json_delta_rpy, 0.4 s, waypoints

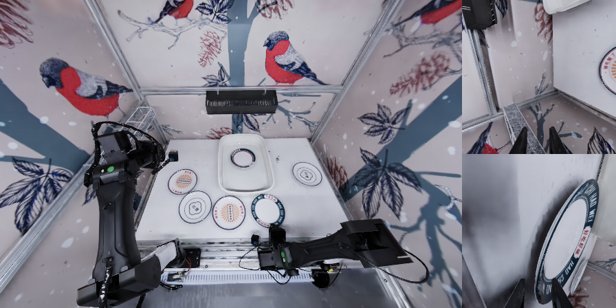R 113 -141 23, 74 -3 -67, 67 3 74, 28. L 344 353 361, 84 -12 -52, -52 6 -85, 22. Camera -50 61 794, 64 0 -77, -1 -100 -1

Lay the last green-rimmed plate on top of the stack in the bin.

{"right": {"position": {"x": 4.8, "y": 7.4, "z": 2.6}, "rotation": {"roll": 2.2, "pitch": -1.4, "yaw": 0.1}}, "left": {"position": {"x": 0.2, "y": 0.0, "z": -0.3}, "rotation": {"roll": 0.0, "pitch": 0.1, "yaw": 0.0}}}
